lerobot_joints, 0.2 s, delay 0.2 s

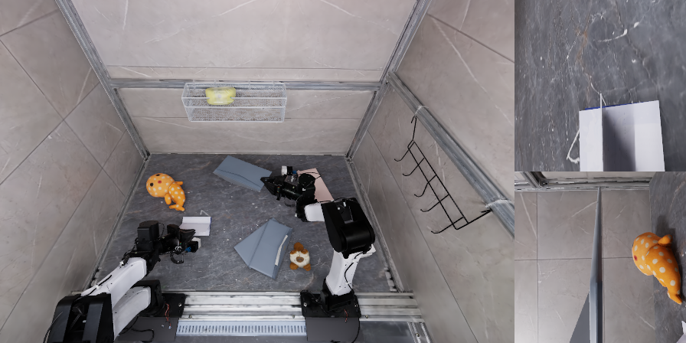R joints 14 107 46 59 -49 91, 416 -75 187, 46 89 -2, -3 0 -100, 5. L joints 3 55 8 5 37 93, 246 214 65, 62 -58 -52, -64 0 -76, 1. Camera -141 -40 894, 65 -1 -76, 0 -100 1
{"right_j1.pos": 14.1, "right_j2.pos": 106.7, "right_j3.pos": 46.5, "right_j4.pos": 59.3, "right_j5.pos": -49.2, "right_j6.pos": 90.7, "right_grip.pos": 5, "left_j1.pos": 3.5, "left_j2.pos": 55.4, "left_j3.pos": 8.3, "left_j4.pos": 5.4, "left_j5.pos": 37.4, "left_j6.pos": 93.1, "left_grip.pos": 1}

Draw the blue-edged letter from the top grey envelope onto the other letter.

{"right_j1.pos": 14.1, "right_j2.pos": 106.7, "right_j3.pos": 46.5, "right_j4.pos": 59.3, "right_j5.pos": -49.2, "right_j6.pos": 90.7, "right_grip.pos": 0, "left_j1.pos": 3.4, "left_j2.pos": 55.7, "left_j3.pos": 8.3, "left_j4.pos": 6.3, "left_j5.pos": 37.2, "left_j6.pos": 93.1, "left_grip.pos": 1}
